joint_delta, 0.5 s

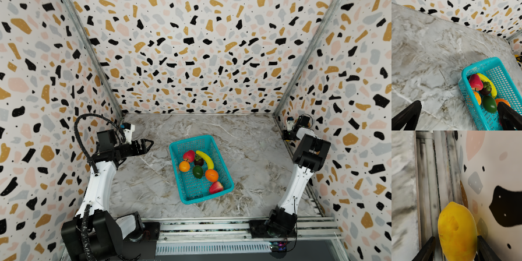R joints -29 142 110 -23 -5 -24, 537 -589 7, 54 -21 -81, -12 -98 17, 50. L joints 15 67 53 -32 40 -2, 328 283 221, 68 -49 -54, -21 -84 49, 94. Camera -125 59 857, 64 -3 -76, -2 -100 2

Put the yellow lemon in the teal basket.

R498519503496507500483 L500500500500500500501
